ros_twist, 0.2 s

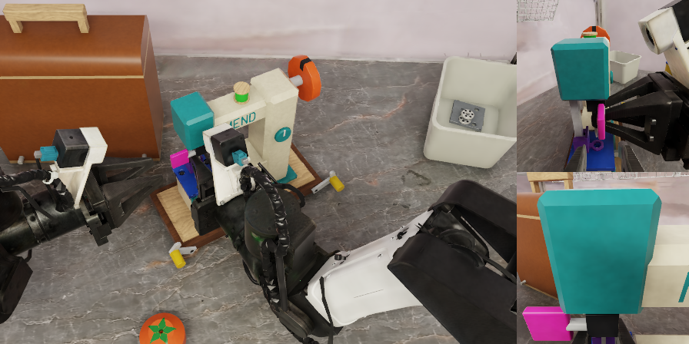R 378 47 154, 86 51 -2, 51 -86 -2, 17. L 339 114 171, 50 -87 -1, -87 -50 -3, 24. Camera -29 0 681, 59 -4 -81, -2 -100 4

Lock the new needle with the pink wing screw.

right_twist: {linear: {x: -0.070, y: -0.043, z: -0.010}, angular: {x: -0.05, y: 0.05, z: 0.03}}
right_gripper: {position: 0.018}
left_twist: {linear: {x: 0.010, y: 0.105, z: 0.025}, angular: {x: 0.30, y: -0.26, z: 0.14}}
left_gripper: {position: 0.036}
